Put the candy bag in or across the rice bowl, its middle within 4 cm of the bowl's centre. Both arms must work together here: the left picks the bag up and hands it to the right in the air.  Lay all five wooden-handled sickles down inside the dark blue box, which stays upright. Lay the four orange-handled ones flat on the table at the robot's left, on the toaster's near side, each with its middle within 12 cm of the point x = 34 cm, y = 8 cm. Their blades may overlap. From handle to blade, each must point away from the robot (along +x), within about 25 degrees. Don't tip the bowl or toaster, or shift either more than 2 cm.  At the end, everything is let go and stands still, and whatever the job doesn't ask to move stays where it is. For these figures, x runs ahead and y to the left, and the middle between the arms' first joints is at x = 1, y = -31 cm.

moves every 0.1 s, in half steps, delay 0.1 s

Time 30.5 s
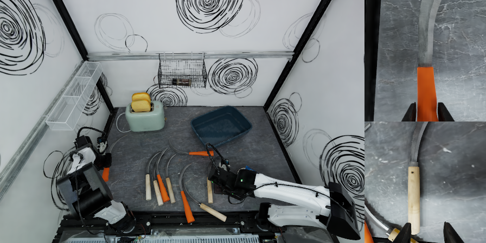C550 R544701316488594533599513497037 L399705347499595531599497515023

R465508524519504515500 L502496513505502497490
R470504520518504513500 L502496513506502499490
R472500519515504512500 L502494513506502499490
R475502517513504512500 L501494511506502499490
R480504517511504512500 L502494508
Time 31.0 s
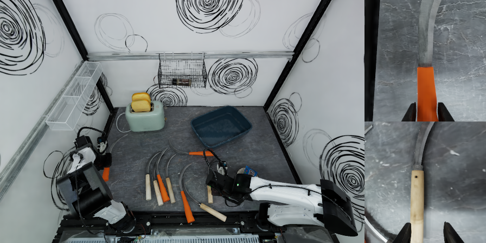C550 R541705317487592538599515498037 L399706348499595532599496515023

R481506516510504511500 L502494508
R481500516510504511500 L499494507
R481494516510504511500 L499496507
R481490516510504511500 L499496507
R483488515510504511500 L499496507
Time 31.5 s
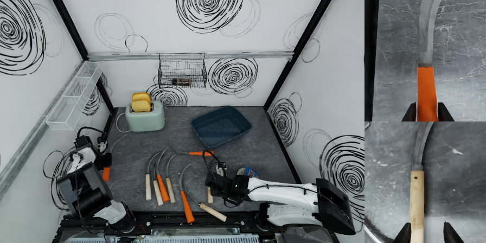C550 R541708317487591538599516498037 L399705348500595532599495514023

R485488514510504511500 L499496507
R487490514509504509500 L501496506
R487488514509504509500 L500496504
R485488514509504509500 L500496504
R485488514509504509500 L500496504
R485488514509504509500 L500496504
R485488514509504509500 L500496504
R485488514509504509500 L500496504
R487488514509504509500 L499496503
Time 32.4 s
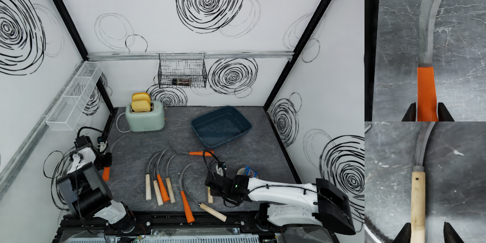C550 R540708318486591539599517497037 L400705348500594533599495514023

R491492509505502506500 L499496503
R494494505
R496496502
R498496501
R498496501
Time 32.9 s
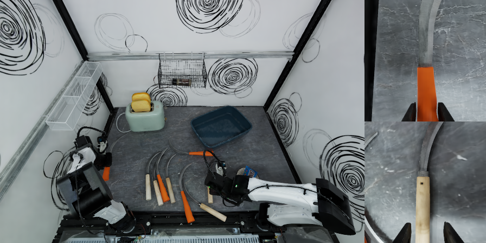C550 R539707319484589542598519497037 L400705349500594533599495514023

R498496501
R498496501
R498496501
R498496501
R498496501
R498496501
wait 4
R495514516 L498508501
R491526531 L498518501
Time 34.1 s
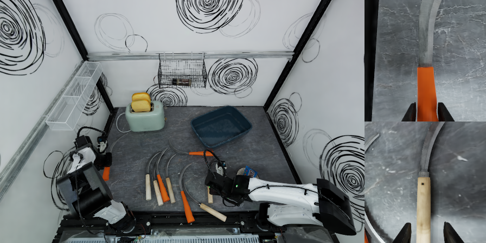C550 R539707319483589542598520497037 L400705349500594534599495514023

R488550542 L498532501
R486568543 L503548496
R482562531 L506562490494500496490
R478544523500492504500 L507566487494500496490
R477526516501492506500 L504562491
